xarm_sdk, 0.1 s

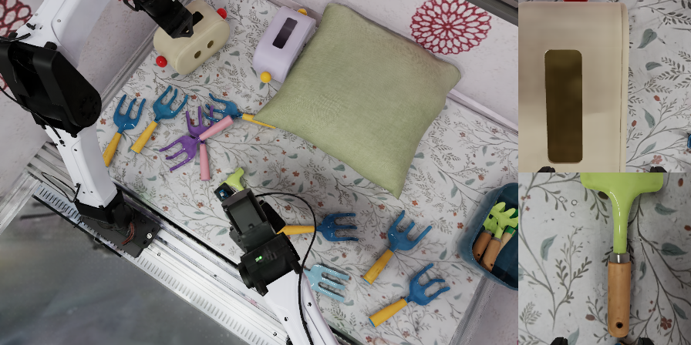R 177 15 98, 20 26 -94, 95 -29 12, 41. L 474 415 159, 31 -9 -95, -25 -97 1, 55. Camera 159 -10 756, 17 11 -98, 53 -85 0
right.set_servo_cartesian([176.9, 14.6, 97.6, 172.7, -18.0, 75.5])
right.set_gripper_position(402)
left.set_servo_cartesian([473.8, 414.6, 158.8, 179.4, -18.7, -14.2])
left.set_gripper_position(540)

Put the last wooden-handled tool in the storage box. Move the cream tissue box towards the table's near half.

right.set_servo_cartesian([183.9, 12.9, 102.4, 171.3, -18.9, 73.9])
right.set_gripper_position(411)
left.set_servo_cartesian([473.9, 414.7, 158.9, 179.4, -18.7, -14.2])
left.set_gripper_position(544)
